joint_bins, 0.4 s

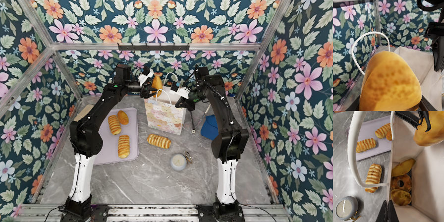R joints 11 123 136 -83 -41 -61, 434 -115 267, 12 68 -72, 98 -20 -2, 2. L joints -17 134 133 -24 57 21, 532 -10 298, 21 -94 -25, -97 -22 1, 60. Camera -105 -61 893, 63 0 -78, 0 -100 0

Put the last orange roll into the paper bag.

128 128 128 128 128 128 0 128 127 127 128 127 128 242
